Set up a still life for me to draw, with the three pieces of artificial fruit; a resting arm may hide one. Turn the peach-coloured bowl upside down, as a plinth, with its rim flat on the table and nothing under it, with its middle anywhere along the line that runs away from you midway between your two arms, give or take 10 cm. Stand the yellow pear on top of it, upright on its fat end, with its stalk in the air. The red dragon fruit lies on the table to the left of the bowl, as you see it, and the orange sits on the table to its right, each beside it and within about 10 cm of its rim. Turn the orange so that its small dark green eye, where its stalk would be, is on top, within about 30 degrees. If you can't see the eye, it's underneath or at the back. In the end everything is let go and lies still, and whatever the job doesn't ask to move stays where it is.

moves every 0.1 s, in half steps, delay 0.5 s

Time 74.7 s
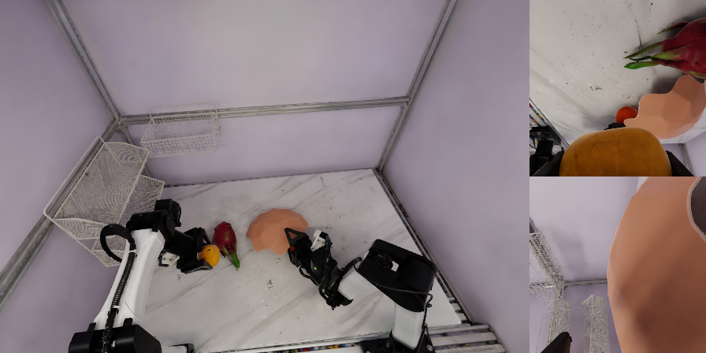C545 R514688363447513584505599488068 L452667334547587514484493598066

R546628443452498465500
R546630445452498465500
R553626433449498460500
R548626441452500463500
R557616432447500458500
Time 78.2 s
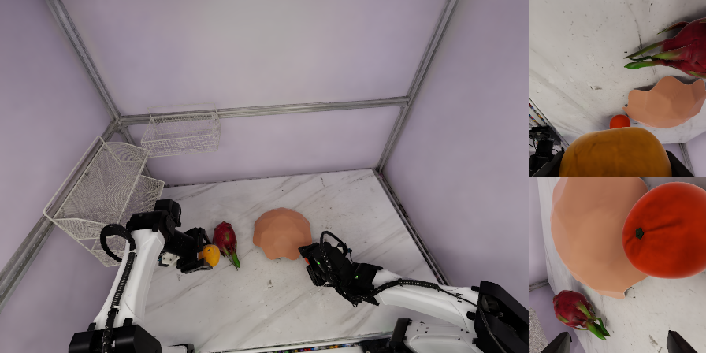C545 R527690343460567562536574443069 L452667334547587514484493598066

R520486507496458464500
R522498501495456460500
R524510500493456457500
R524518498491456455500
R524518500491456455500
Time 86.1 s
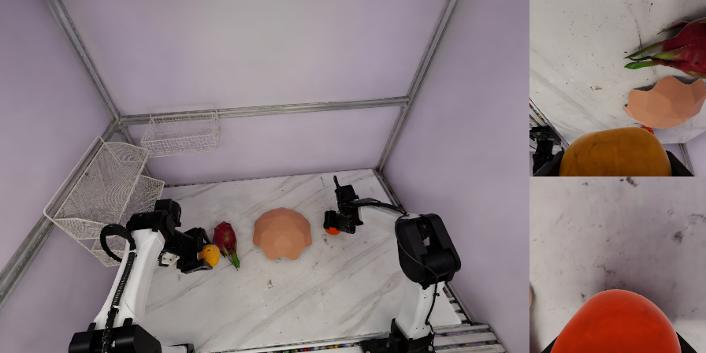C545 R563709384487594533598518488068 L452667334547587514484493598066

hold
R498500500500500500525
R498498500500500500525
R500498500500500500519
hold
hold
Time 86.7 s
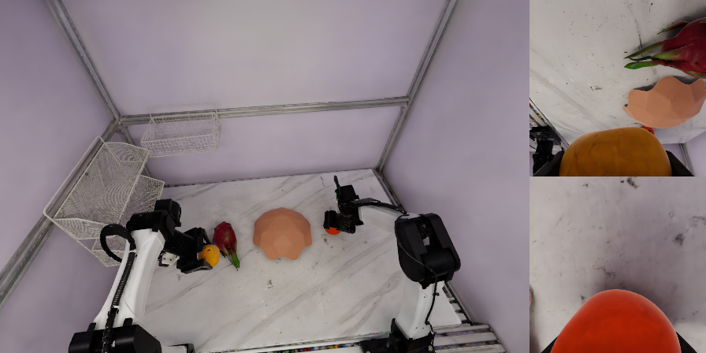C545 R563709384486593533598518489068 L452667334547587514484493598066

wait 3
R500486498 L517502511500508500490
R502474494 L534504524500516502490
R507456490 L556508538500522500490
R509438489 L571506547502528500490
R509424493 L569506547506526498490
R510414495510498501500 L571506549508520497490
R513418491510494497500 L575508551509516493490
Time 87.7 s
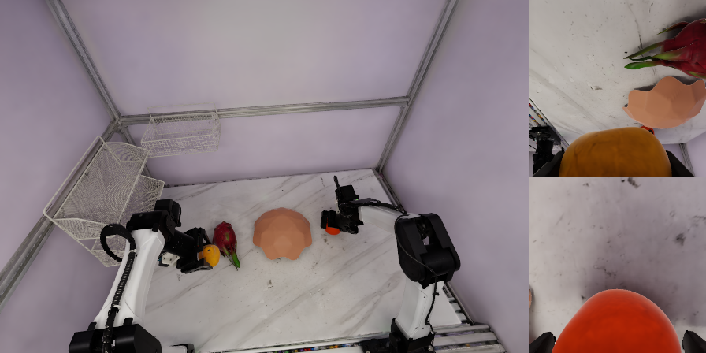C545 R563709384486594532598518489091 L453668334547587512485494599066

R515424483510492495500 L580508556509514489490
R513440487508492495500 L563502546507510488490
R521438481511490493500 L563502548507508488490
R528438474513488491500 L567502553507506486490
R536432464515486489500 L580506560507508486490
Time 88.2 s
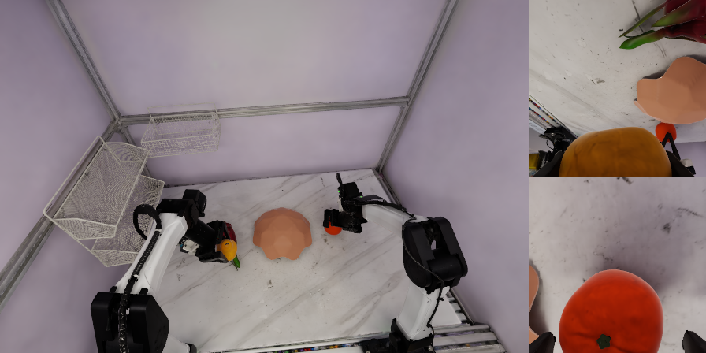C545 R565703381487594531598517489091 L466671341548588503503495600066

R530446466513490491500 L565504548505506486490
R535452460511488489500 L565504552505506486490
R537458456509488487500 L564504554505504486490
R546454447509486485500 L576508565505506486490
R535458458509490487500 L565508548503506488490
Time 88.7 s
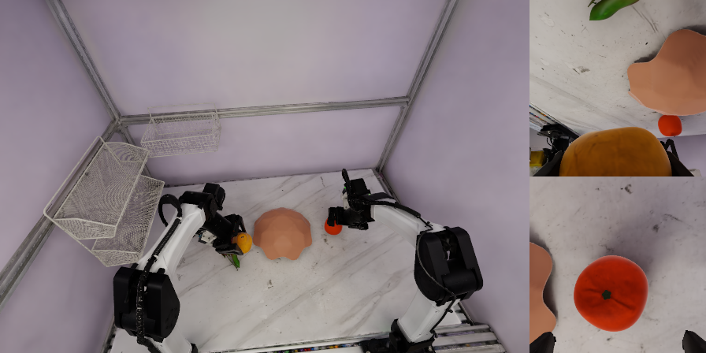C545 R567694378487593535599516496091 L477674349552585500510494599066

R535458458511488487500 L563510548503504488490
R537464456509488487500 L563510552503502486490
R544464447509486485500 L572512563503502486490
R535468458507490488500 L561510550503504488490
R528470464507490490500 L559516550501502488490
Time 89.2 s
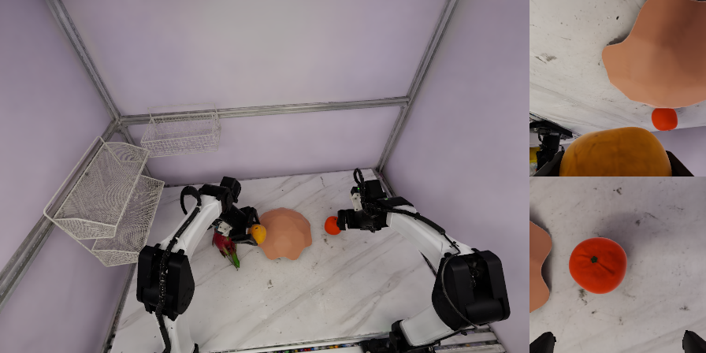C545 R574684371489590541599510505092 L490678360557582498515492599066

R526476466505490490500 L559516552501502486490
R527478462505492492500 L564520558501502486490
R520480465504492494500 L555520542499502488490
R510486477502494496500 L548522533499502490490
R501494484 L540518527499502492490
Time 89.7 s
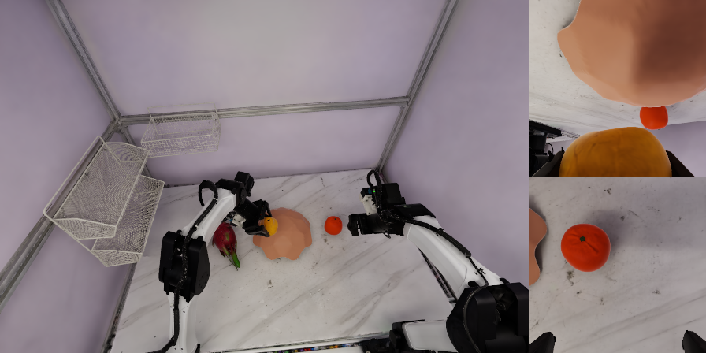C545 R580678365491588546599504511092 L498682369560580498516491598066

R499498488 L538514531501502492490
R499498490 L534516524500504494490
R499496492 L531516514498504494490
R499496492 L526512506496504494490
R499496492 L522512499496502496490
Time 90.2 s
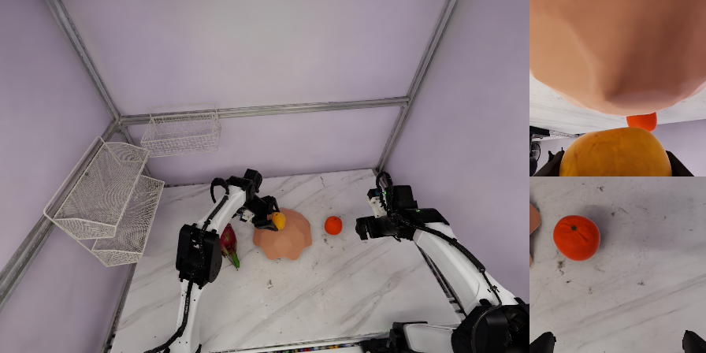C545 R584675360493588547599499515092 L506687378563577497516490598066

R498496494 L520512499
R500496496 L520516501
L520522501
L520524503
L520518503
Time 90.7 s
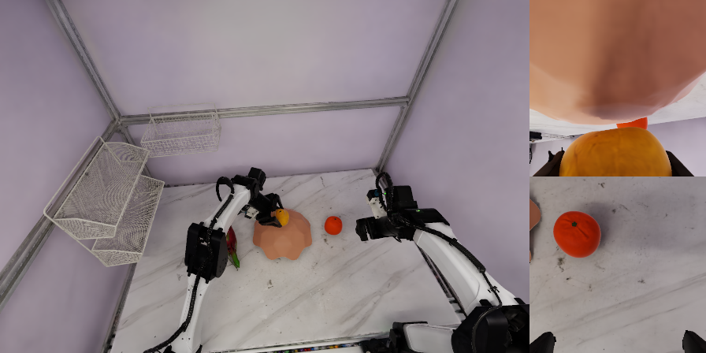C545 R584675360493588547599499516092 L509690383564576498516489598066

L520510503
L518506503
L518506503
L518506503
L518506503
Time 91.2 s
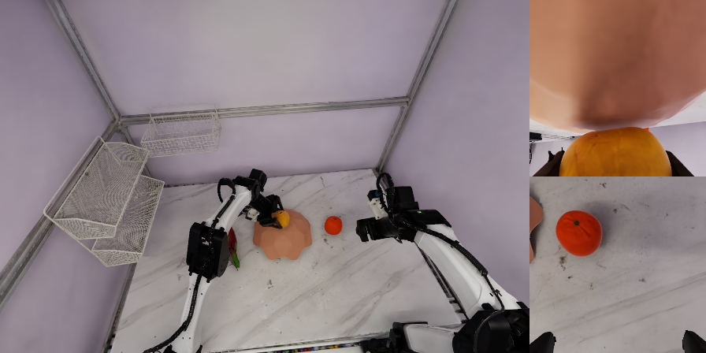C545 R584675359493588547599500516092 L510692383564577497516491598066

L516504501
L510500501
L504500502
hold
hold
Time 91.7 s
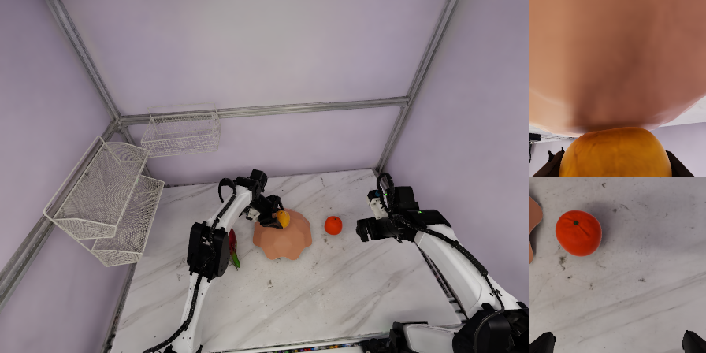C545 R584675359493588547599500516092 L511693383564577496516491598066

hold
hold
L498500500500500500527
L498500500500502500527
L498500500500502500521
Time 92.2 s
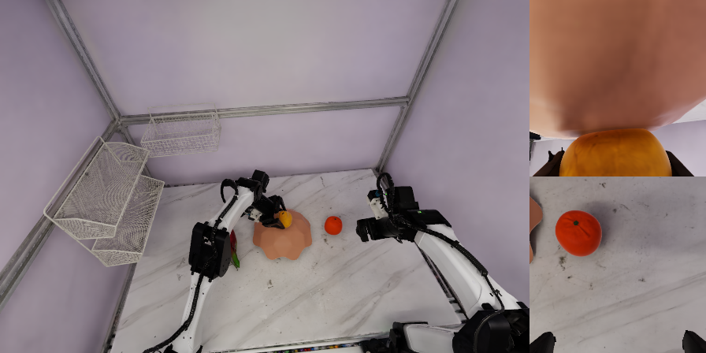C545 R584675359493588547599500516092 L512693383566575496517490598066

hold
L498500496
L498500494
L498500496
hold
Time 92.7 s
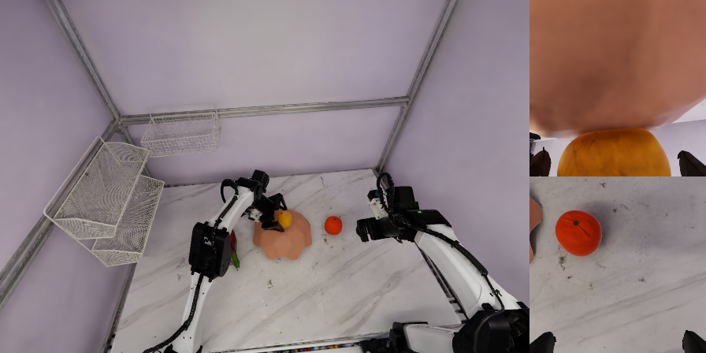C545 R584675359493588547599500516092 L513693383566575496517490598091

L494488498
L488476499
L478456501
L470442498
L449430487500494504500
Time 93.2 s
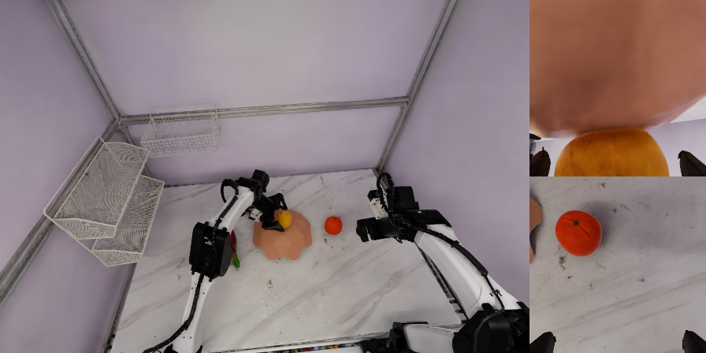C545 R584675359493588547599500516092 L513693383566575496518490598091

L434424471497490508500
L417418448497486512500
L408392436505484512500
L408394434511482511500
L414410440513482511500
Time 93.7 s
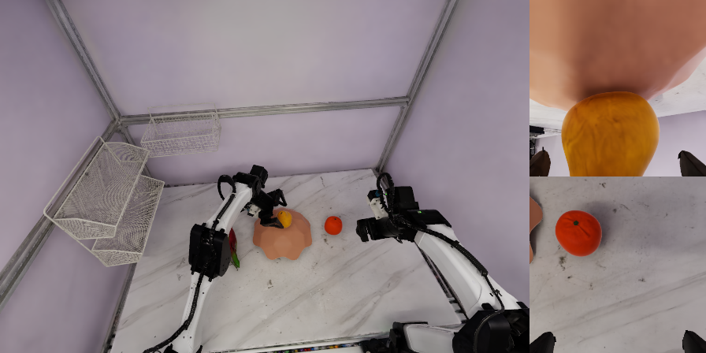C545 R584675359493588547599500516092 L511686383566575497519488597091

L423438447511484511500
L425464451509482513500
L425474451509482513500
L423472451509480511500
L423470453513478511500
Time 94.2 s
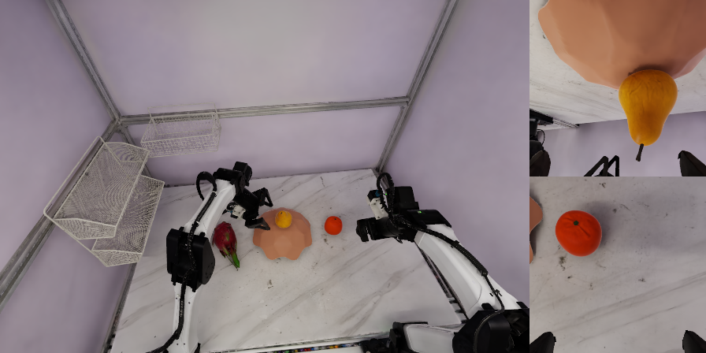C545 R584675359493588547599500516092 L497673373563578499512492599091

L421474449513478511500
L423480447511478511500
L423488449509476511500
L423494449509476511500
L425500447509474513500
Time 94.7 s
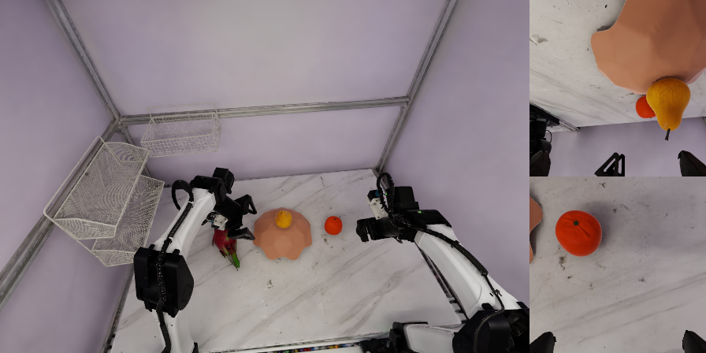C545 R584675359493588547599500516092 L484668360559581504504493600091

L427500447509474513500
L433500451509474513500
L439500460507476511500
L448502466507478511500
L461502479505484508500
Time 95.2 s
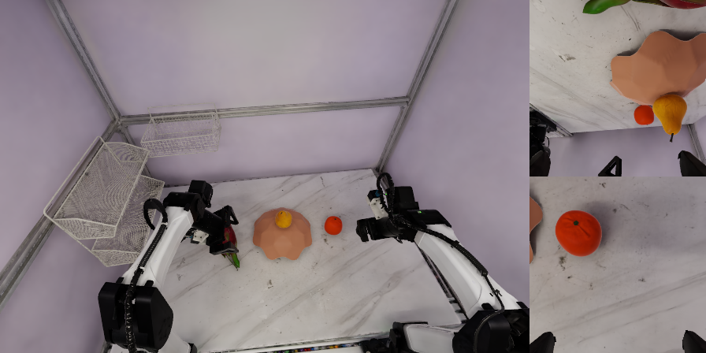C545 R584675359493588547599500516092 L470667348555583512492491599091

L467502480505486508500
L469500482505486508500
L469500480503486508500
L471498482504486506500
L473498482504486506500
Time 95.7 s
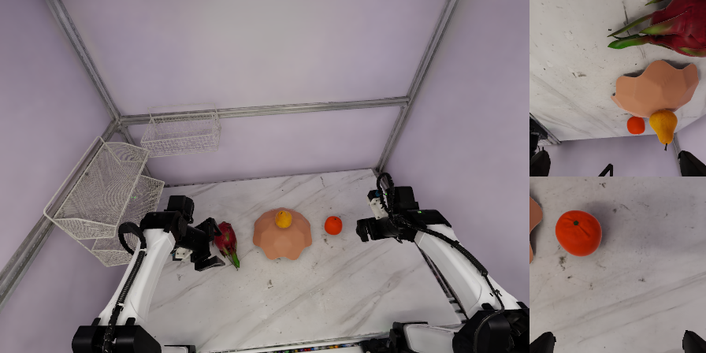C545 R584675359493588547599500516092 L460667339549585520480489597091

L473502478502488506500
L475502478502488506500
L475500480502488506500
L481502483502490506500
L485502487502492506500
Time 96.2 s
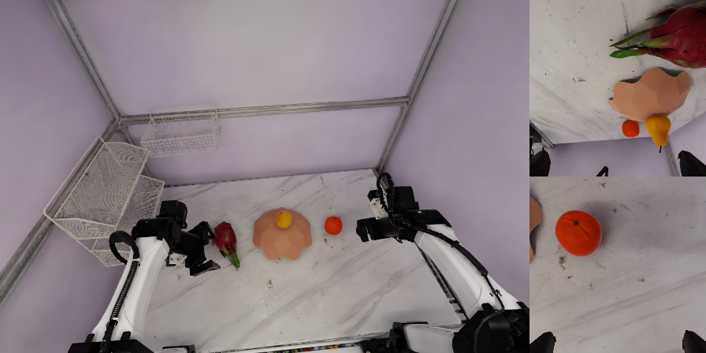C545 R584675359493588547599500516092 L456667337547585524475487596091

L489502489502494506500
L489502491502494506500
L489502489502494506500
L489502489500494506500
L491500491502494504500
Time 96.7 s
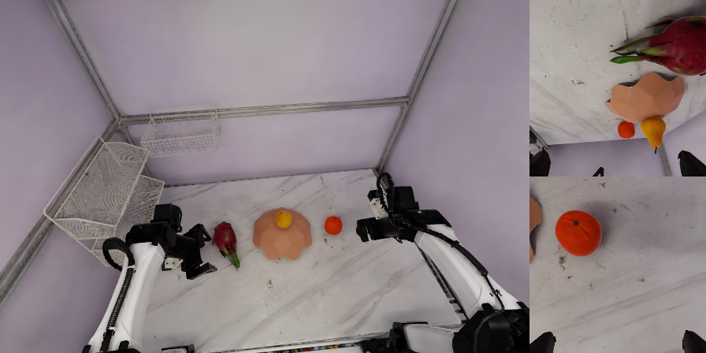C545 R584675359493588547599500516092 L454667335546585526471486595091

L492500497
L496502500
hold
hold
hold
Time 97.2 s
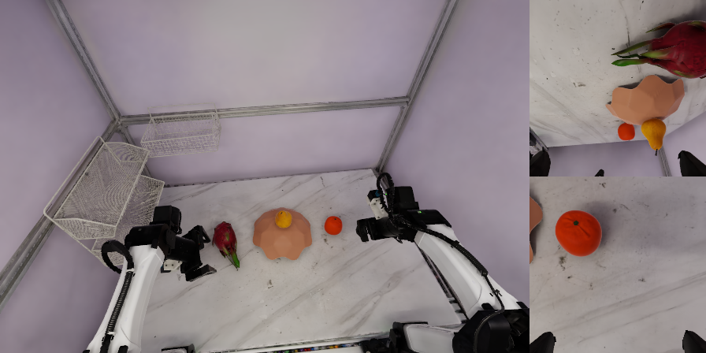C545 R584675359493588547599500516092 L453667334544586527470486594091

hold
hold
hold
hold
hold
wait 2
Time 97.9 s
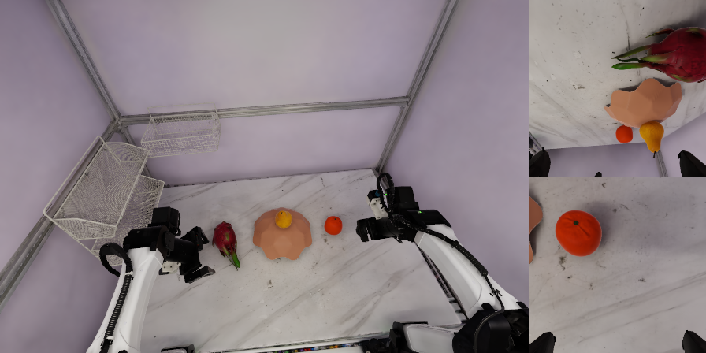C545 R584675359493588547599500516092 L452667333543586527469486594091

hold
hold
hold
hold
hold
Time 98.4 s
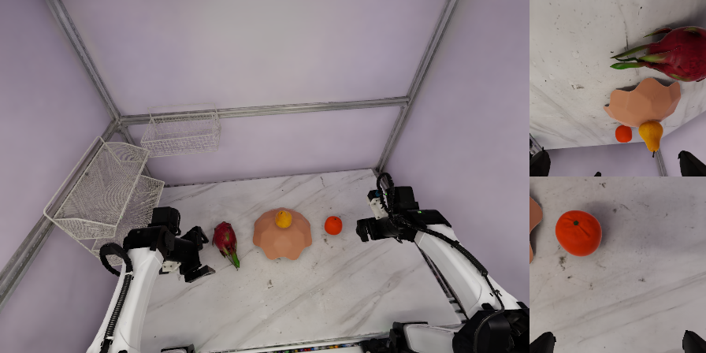C545 R584675359493588547599500516092 L452667334543586528469485594091

done
